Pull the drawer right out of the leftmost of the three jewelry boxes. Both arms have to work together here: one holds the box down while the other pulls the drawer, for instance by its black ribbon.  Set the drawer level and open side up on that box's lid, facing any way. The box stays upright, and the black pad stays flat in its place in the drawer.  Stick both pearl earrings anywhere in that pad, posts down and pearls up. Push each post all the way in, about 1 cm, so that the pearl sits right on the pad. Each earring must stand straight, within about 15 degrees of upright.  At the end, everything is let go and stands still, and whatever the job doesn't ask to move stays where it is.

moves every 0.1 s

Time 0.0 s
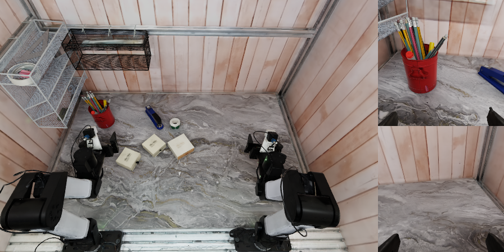C555 R579687370511514598599502489092 L414688373495518598600494506094

R488505497497497499494 L507508495494503495494
R477510494493493499494 L514516489488506489494
R453516489489486497489 L524521480482510481489
R436518484487481496489 L532525473478513474489
R426521482486478494489 L537529470475514471489
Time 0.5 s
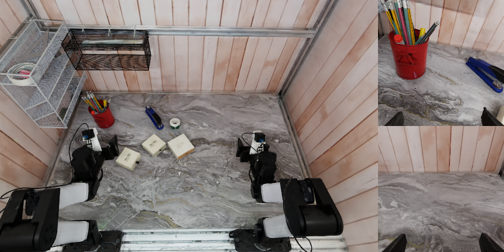C555 R562691368494523597600501506076 L419690368506530595598479500080

R426525481485478493489 L539532469474515470489
R428524481486478492489 L539530470474515470489
R428519484488478492489 L538524472476515469489
R426510488490477493489 L535517478481514471489
R424509489491477494489 L532510484487513473489
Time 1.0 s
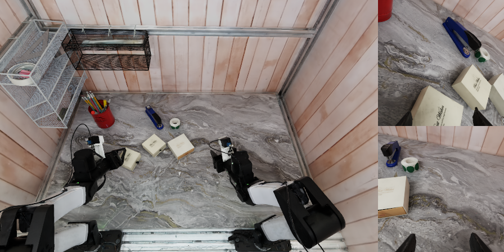C555 R529698360463539584591498541056 L431699358534548581585447496062

R424513487490476493489 L518514492492507483489
R424517484490475492489 L506521496495502492489
R424516482490474491489 L501515499499500497489
R422515481490473491489 L499505501502500498489
R422515479490472491489 L500497502503500499489
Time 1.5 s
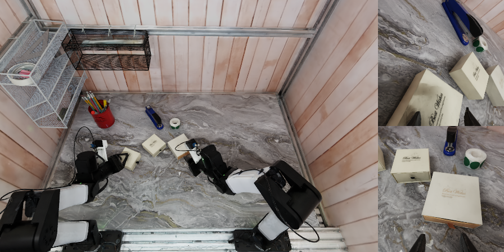C555 R498704355443553563572497569035 L434706356541551576579439498044

R423517478489472491489 L500496501502500499489
R425519476489472490493 L500497501502500499489
R425520475489471490500 L500497501502500499489
R425519478491473491500 L500497500501500499489
R425518481493474492500 L500498500501501499489
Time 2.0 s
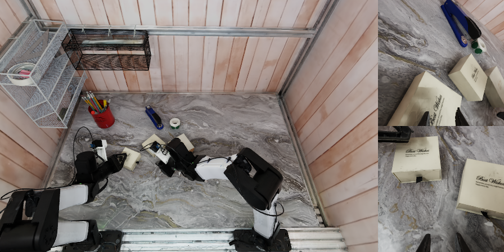C555 R465709350432564535545500589027 L434705356541549577579438498026

R442516491497483495500 L500499500500501500489
R459514500500491499500 L501499500500500500489
R482511501500496499500 L501500500500500500489
R491506501 L501500500500500500491
R493499500 L500500500500500500493
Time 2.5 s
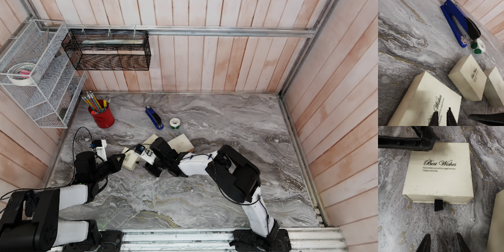C555 R454714350431567527537501593027 L433705356541549577578438497010

R493496500 L501500500500500500494
R493497500 L500500500500500500495
R495499499
R497502497
R499503497
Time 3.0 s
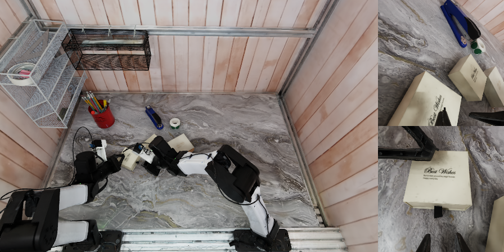C555 R452713351430566527536500593027 L433705356541549577578438497000

R499502497
hold
hold
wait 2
R495503502 L500500502502501501500
R489506503 L499501503504501501500
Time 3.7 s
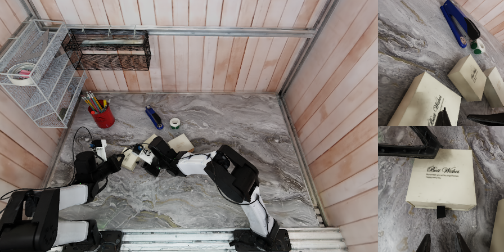C555 R451714350430566526535500594027 L433705356542548577578438497000

R484510504 L499505503505501501500
R483512503 L498509501504501501500
R487510503 L497510501504501501500
R491507503 L496508503505501501500
R496503504 L497510502505501501500
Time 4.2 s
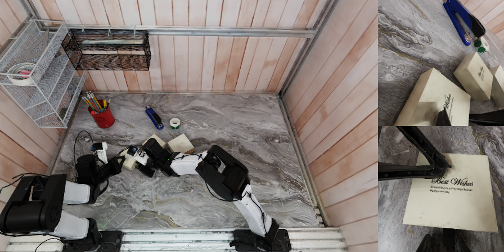C555 R445718351429566524533500595027 L433709356542546578578438495000

R499501504 L497511500505501502500
R500500504500503501492 L497522493499500502500
R501500503500503500492 L496532487493499501500
R501500503500503500486 L496532486490499501500
R501500503500502501487 L496532485487498501500
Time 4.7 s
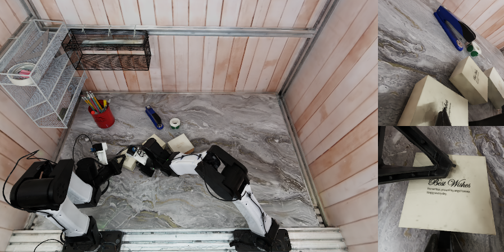C555 R445718351430566526534499594012 L433709358545537581577438486000

R500500501500501501490 L496531485486498502500
R500500500500500501492 L496533485485497502500
R500500500500500501495 L496533485485497502500
R500500500500500501495 L495533485485497502500
R503495499501500502491 L495533485485497502500
R506490498502499504491 L495533485485497502500
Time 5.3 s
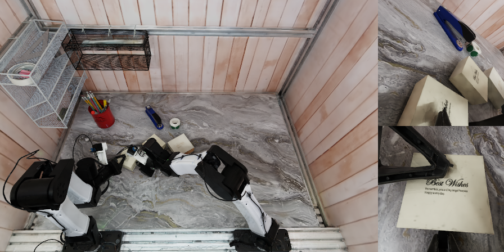C555 R445718352429565527535500594010 L433709358545537581577438486000

R516487494502499504491 L496533485485498502500
R527485489502499503491 L496533485485497502500
R537485485 L496533485485497502500
R539486484 L495533485485497502500
R538487486 L495533485485497502500
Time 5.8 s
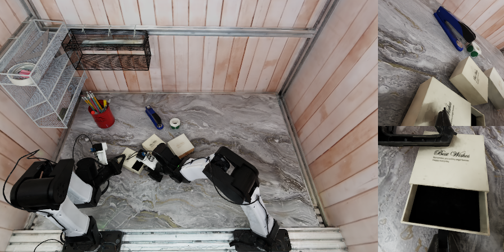C555 R456718346428564527535500594009 L433709358545537581577438486000

R538488487 L496533485485498501500
R535492489501499500492 L496533485485498501500
R532496491500499498492 L496532485485498501500
R521496496 L496532485485498501500
R513495498 L496532485485497501500
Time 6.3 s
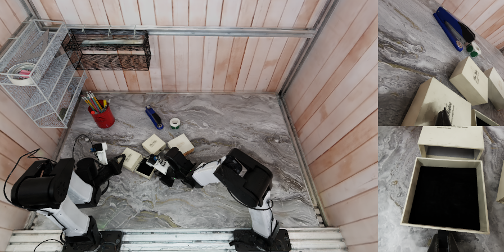C555 R466719341429565525535501594009 L433709358545537582577438486000

R509495500 L496532485485497501500
R508495500 L496532485484497501500
R508495500 L496532485484497501500
R508495499 L496532485484497501500
R507495500 L496531485485497501500
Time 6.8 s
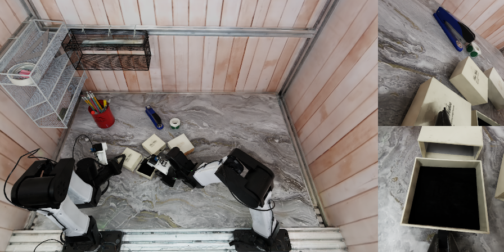C555 R468718341429566525534501594009 L433709358545537582577438486000

R504496500 L496531485485497501500
R501497501 L496531485485497501500
L496532485484497501500
L496532485484497501500
L496532485485497501500
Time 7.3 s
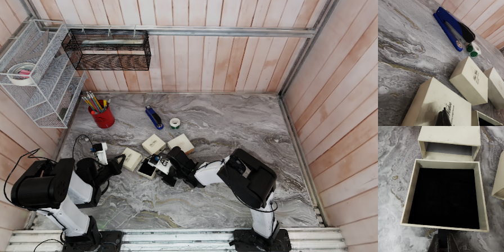C555 R468718341429566525534500594009 L433709358545537582577438486000

L496531485485497501500
R500499500500501501522 L499508494496499501500
R500498500500501501522 L501486504507501500500
R500495501500501500540 L500487502505500500500
R500491503501502501540 L500488501504500501500
R500490504501506501540 L499481501506500501500
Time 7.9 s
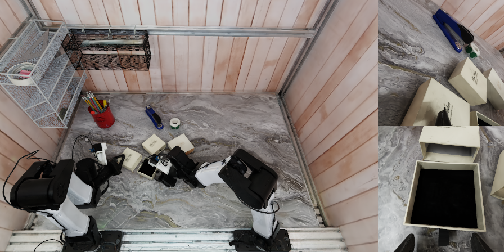C555 R469716341429566526534500594067 L433708358544535582577439485000

R500491505501510501528 L500476501508500501500
R500497503500509500514 L498476500508499502500
R500502499499505499500 L496479500506498502500
R499503498 L491486498500496502500
R499502498 L487492496496494503500
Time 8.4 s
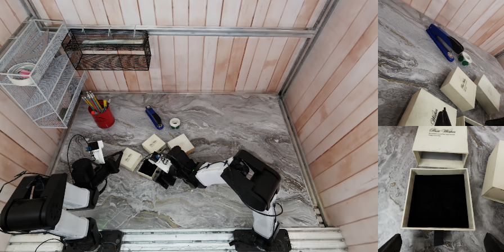C555 R469714342430565530539500592088 L432699357542530586578441482000

R495503500 L476502493487490504500
R491504501 L467510491479486506500
R484505504 L461512492476484506500
R477506507499502498500 L460511493476484507500
R473508510499502498500 L459512491475483507500
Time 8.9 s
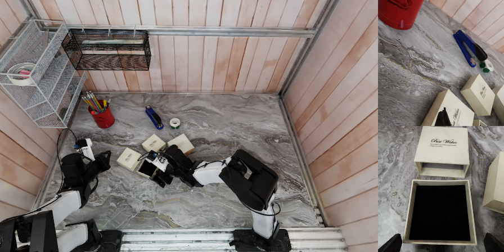C555 R464713343429564530539500592088 L419698356524547585583445507000

R474513509499502497500 L457510490475482507500
R480515506498502497500 L451498492477480509500
R485514504498502497500 L446490494478478510500
R490512502499502497500 L456480503487483509540
R493511502499502498500 L467475510495489507540
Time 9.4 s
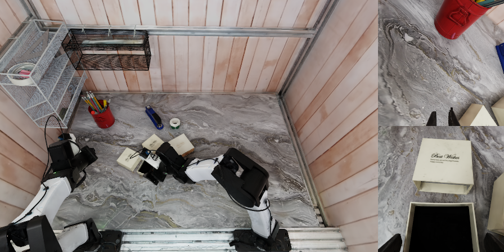C555 R458713346429564530539500592088 L403694357499566575583458538026

R495512501499502498494 L482485506498495504540
R496513501499502498494 L490491503499497503540
R496512501499502498489 L494493502500499502540
R496512501499502498489 L496491503501499502528
R496509500499501498489 L496490504502500502512
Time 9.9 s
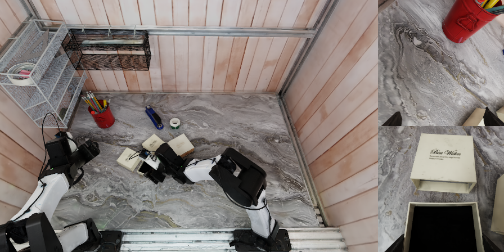C555 R458715346430565530540500592074 L400694357496568573582461541088

R497504501500501499489 L496489505502500502505
R499503500500501499489 L497490505
R501503500500501499494 L497492504
R501503500500500499494 L498497501
R501503499500500499494
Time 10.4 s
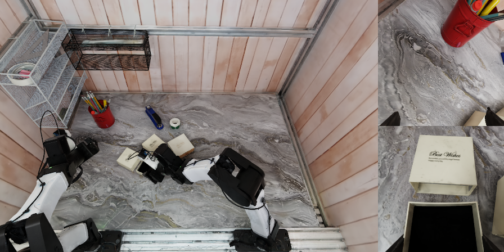C555 R457715346430565531541500591073 L399692359495567574583462541089

R501503499500500499504
R504495498499500498500
R506488496498500497500
R508475495498500496500
R510462494497500496500
R507451496
